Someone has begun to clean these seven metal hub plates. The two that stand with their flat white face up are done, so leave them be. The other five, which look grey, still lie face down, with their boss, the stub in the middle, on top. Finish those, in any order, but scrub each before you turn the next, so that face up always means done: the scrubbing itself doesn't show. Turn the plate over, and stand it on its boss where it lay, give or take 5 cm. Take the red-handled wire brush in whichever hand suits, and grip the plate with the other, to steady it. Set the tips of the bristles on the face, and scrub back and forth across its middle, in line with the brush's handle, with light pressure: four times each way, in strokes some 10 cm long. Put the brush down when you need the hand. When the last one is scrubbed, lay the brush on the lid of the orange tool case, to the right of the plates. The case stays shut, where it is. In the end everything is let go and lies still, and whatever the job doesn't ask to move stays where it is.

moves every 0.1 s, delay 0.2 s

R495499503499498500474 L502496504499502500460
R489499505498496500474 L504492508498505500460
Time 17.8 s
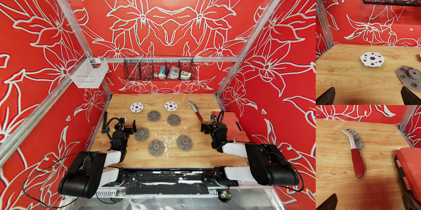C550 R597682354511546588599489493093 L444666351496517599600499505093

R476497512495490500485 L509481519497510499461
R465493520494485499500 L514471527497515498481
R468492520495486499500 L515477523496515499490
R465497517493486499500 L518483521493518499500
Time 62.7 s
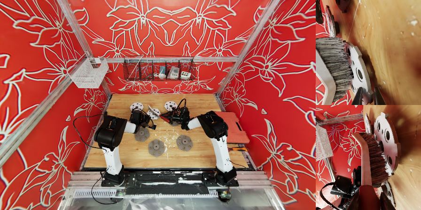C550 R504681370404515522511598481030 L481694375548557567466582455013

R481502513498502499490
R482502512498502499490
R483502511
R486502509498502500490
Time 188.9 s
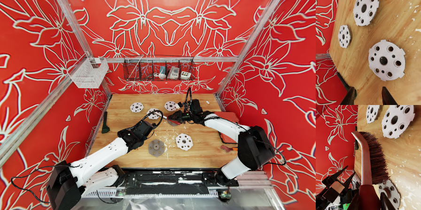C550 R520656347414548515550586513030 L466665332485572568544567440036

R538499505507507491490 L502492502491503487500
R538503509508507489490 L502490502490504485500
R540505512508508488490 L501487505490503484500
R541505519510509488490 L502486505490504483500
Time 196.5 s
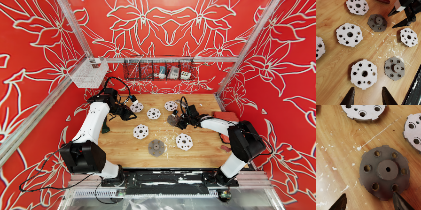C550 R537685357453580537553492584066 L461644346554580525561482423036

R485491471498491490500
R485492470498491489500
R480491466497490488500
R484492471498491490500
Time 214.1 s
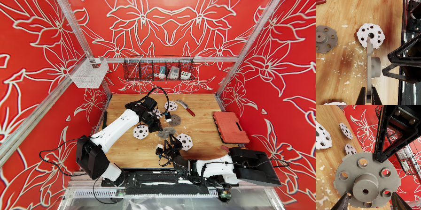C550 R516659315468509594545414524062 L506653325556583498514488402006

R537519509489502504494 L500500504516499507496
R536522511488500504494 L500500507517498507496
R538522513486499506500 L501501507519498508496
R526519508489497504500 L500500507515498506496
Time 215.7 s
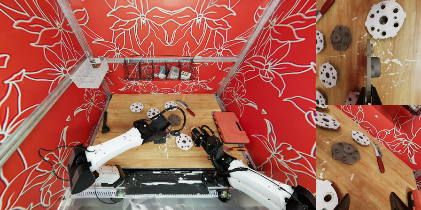C550 R565672334477536590577449540057 L507661319533586538502540408006

R488488545500490514500 L483503502526497506496
R488487534502491512500 L486499506522496504496
R490490533500492511500 L486497507522495503496
R492494535499493511500 L486497505523495503496
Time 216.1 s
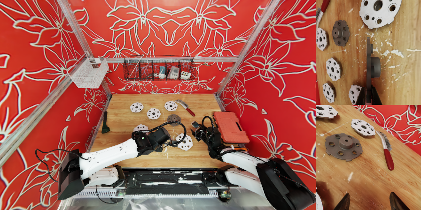C550 R567678345472545585579461547057 L503666314527582551495554416006

R496500543496495511500 L482501501525496504496
R496500533497495509500 L485498503521495503496
R496501531496495509500 L485497505521494503496
R497503533495495509500 L485496506522493502496
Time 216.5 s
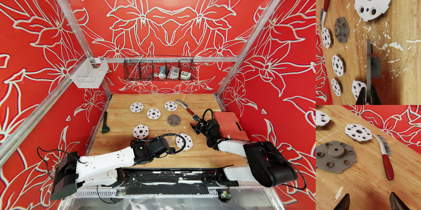C550 R568678357468545583582469549057 L499671310524576560489564424006

R500508540493496510500 L483500502523493503496
R499509529493496508500 L484498505520493502496
R498512526492496508500 L487497509518492500496
R498515528490496509500 L489497511516492498496
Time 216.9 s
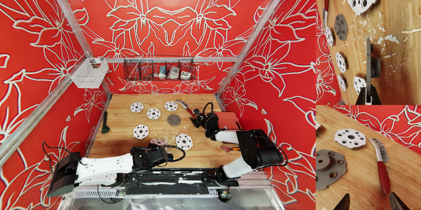C550 R570678370465544583584475549057 L496675307521570568483572432006

R501518536488496510500 L489501510516492498496
R501517526490497508500 L491500509514493499496
R500517521490496508500 L493500510512493499496
R497518516489496508500 L494499512511493499496
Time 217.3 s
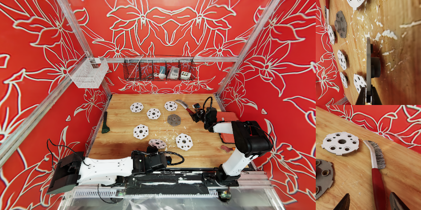C550 R572680382463545581585482549057 L494678306520565573482576437006

R498518519489496508500 L494500512511494499496
R499516516490497507500 L493501511510494499496
R498516511491496506500 L492500510510494500496
R497517507491496506500 L492500509509494501496
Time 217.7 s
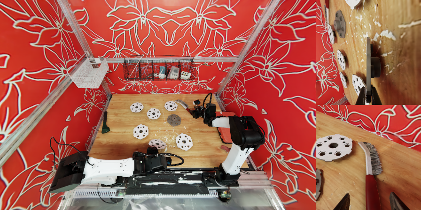C550 R573681390460547579586489550057 L494680306520564575484577439006

R496516502492496505500 L491500509508495501496
R496515502493496505500 L490501508508495501496
R496514502493497504500 L490502508507495502496
R497513505493497504500 L490503507507495503496
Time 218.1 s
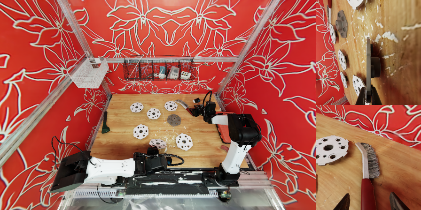C550 R574683393459548577586493550057 L495681307521562576486579440006

R497513505493497504500 L489504507507495503496
R498513505493497504500 L489505507506496503496
R497514502494497504500 L488505506506496503496
R496514499494497504500 L488504506505496504496
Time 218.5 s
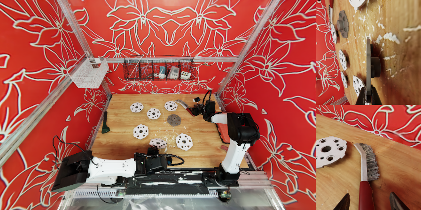C550 R574683396459549577586495550057 L495681307521560577487580441006

R496513497494496504500 L488504505505496504496
R496512497495496503500 L488504505505496504496
R496511497495496503500 L488503505505496504496
R496512497495497503500 L488503504504497505496
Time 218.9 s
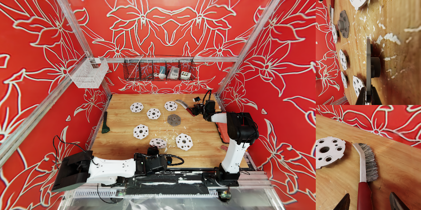C550 R574683396458549576587496550057 L495682308521559578488580442006

R496510497496497502500 L489502503503497504496
R497506497497498502500 L491501502503498504496
R498502499 L493500502502498503496
L496500501
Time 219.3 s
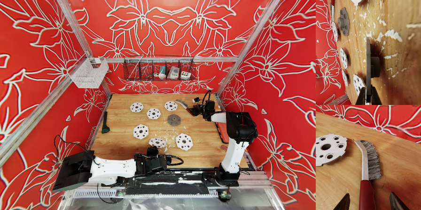C550 R573686396455551573585500552057 L494682308519558579488582444006

L498499501
hold
hold
hold
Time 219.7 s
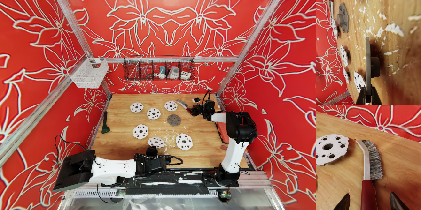C550 R573686396454551573585501553057 L492683309516557580487582445006

L502499500
L502499500
L502499500
L502499500
L502499500
L502499500
L502499500
L502499500
L502499500
hold
L502499500
R499503503 L502503498500501499519
R497505505 L502507496500501499519
R493511510 L502515492500500499514
R491512514502499499500 L501520490
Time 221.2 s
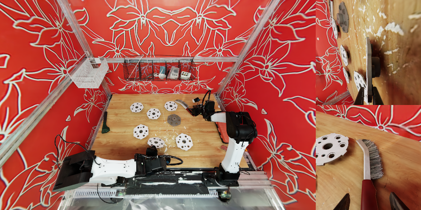C550 R573687396454552572585502553057 L492683309516557581486582445016

R493508514 L500519491
R492506511503499499500 L498516493
R492502508503499499500 L499514494500499497500
R492501508503499499500 L498514494
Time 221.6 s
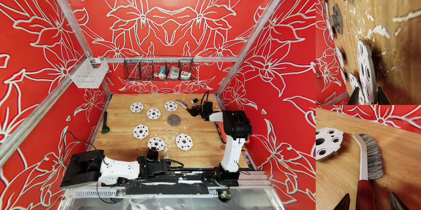C550 R573693398454553571585503552057 L492688306516558580484582444023

R493501507503499499500 L498514494
R493501506503499499500 L498512495
R494502504503499499500 L497511495
R494502504503499500500 L497510496
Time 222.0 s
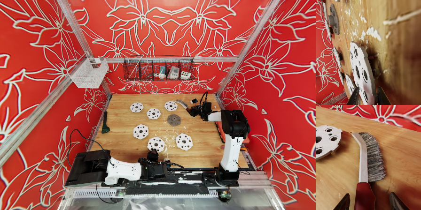C550 R572695399454553571585503553057 L493691304516558580486582444023

R494502504503500500500 L496511495
R495501503 L496509496
R494498503 L496507498
R495497502 L496505499
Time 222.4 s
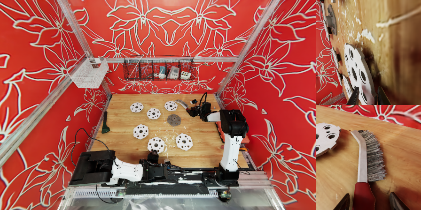C550 R572697400454553571585502553057 L493693303516558580486582444023

R495497502 L496504499
R495498501 L495504499
R494498501 L495504499501500501495
R495499501 L495504499501500501495
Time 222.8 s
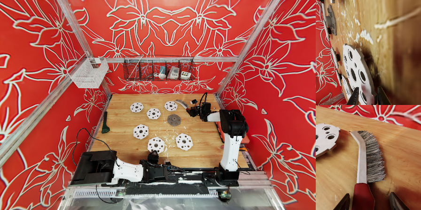C550 R572697400454552572585502553057 L493694303517557580487582444023

R497500500 L497504499500500501494
L498502500500500500494
L500501500500500500494
L500501499499500500494
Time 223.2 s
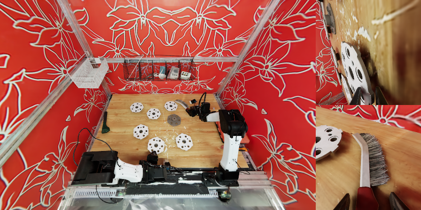C550 R570696401454551572585501553057 L492695303516557581487582445016

R501502499 L500501499499500501495
L500502499498501501495
R500502499 L500503499498501501507
L500502498
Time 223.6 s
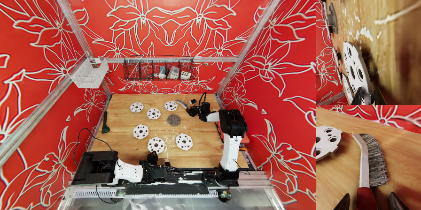C550 R570696401454551573585501553057 L492694303516555582488583446014

L500502498
L500502498
L500502498
L500502498
L500502499
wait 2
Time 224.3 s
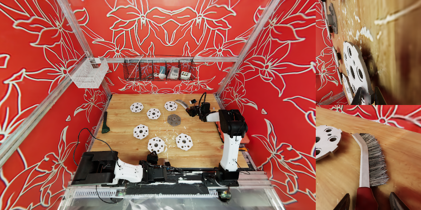C550 R570697401454551573585501553057 L492694303516555582488583446014

hold
hold
hold
hold
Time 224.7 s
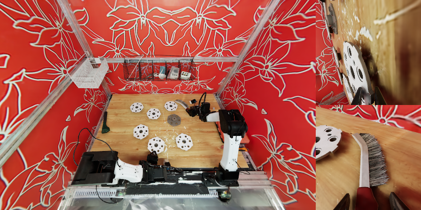C550 R570697401454551573585501553057 L492694303516555582487583446014

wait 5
R500500499500499499460
R500500499500500499460
R501500499500500500463
R501500500500500500471
R500500500500500499471
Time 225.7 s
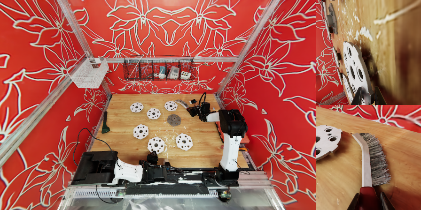C550 R570697401454551573585501553030 L492694303516555582487583446014

R500500500500500499471
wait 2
R501495500
R500490500
R500477499499499500490
R501464498
R502457492497498506490
R503452489497497510490
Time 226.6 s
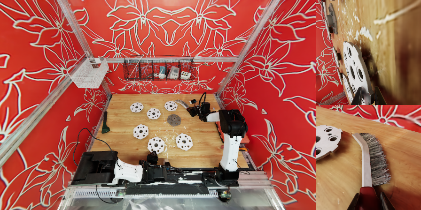C550 R571696400454552572585502553030 L492694303516555582487583446014

R502453484497496517490
R503457478495495523490
R502462472493494527490
R498463469492492529490
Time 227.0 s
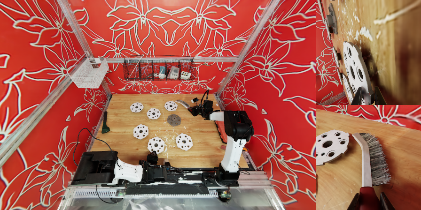C550 R572690395450555567584512553030 L492694303516555582487583446014

R489461466491491529490
R482458464491490528490
R475457461491489526490
R473458459490489525490
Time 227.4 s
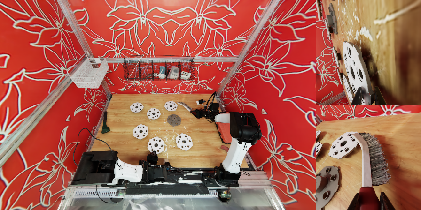C550 R573687385437551559578539550030 L492694303516555582487583446014

R478464469493491520490
R478466470492491520490
R476467467491490520490
R478469471493491518490
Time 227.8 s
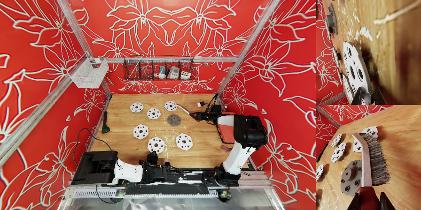C550 R568682374425545549566559546030 L492694303516555582487583446014

R473468469492490517490
R469468467492490516490
R467468466492490515490
R465469464491490515490
